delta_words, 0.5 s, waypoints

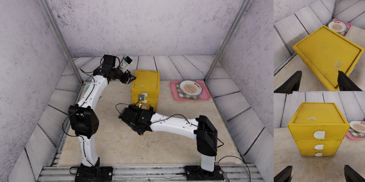R 24 652 460, 16 38 91, 99 -2 -16, 85. L -42 568 642, 70 51 50, 59 -1 -81, 60. Camera 872, -1 75 66, 100 1 0

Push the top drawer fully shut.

R down 5 tipright 1 open 1 L right 0 tipaway 0 open 1
